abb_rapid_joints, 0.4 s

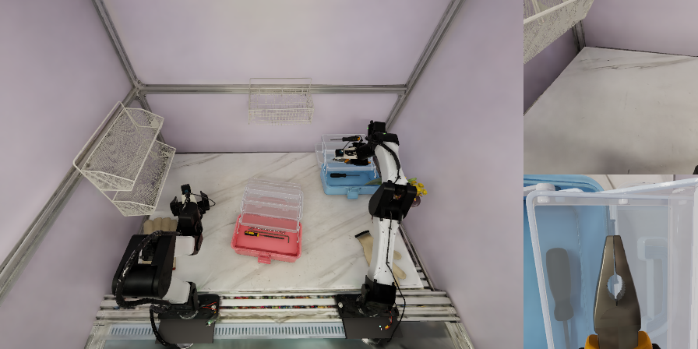R joints -11 146 148 -68 -18 -100, 580 -358 134, 45 23 -86, 89 1 46, 35. L joints -2 86 19 52 -22 2, 376 354 130, 90 35 -25, 33 -94 -11, 92. Camera -110 63 877, 63 -1 -78, -1 -100 1
T_ROB_R: MoveAbsJ [-11.1,145.7,148.5,-67.7,-17.8,-100.5], vmax, fine, tool0;
T_ROB_R: g_MoveTo 35.3;
T_ROB_L: MoveAbsJ [-1.9,86.2,18.9,51.6,-22.5,1.8], vmax, fine, tool0;
T_ROB_L: g_MoveTo 92.0;

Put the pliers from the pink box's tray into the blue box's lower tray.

T_ROB_R: MoveAbsJ [-10.8,148.0,146.8,-62.8,-18.0,-100.3], vmax, fine, tool0;
T_ROB_R: g_MoveTo 25.0;
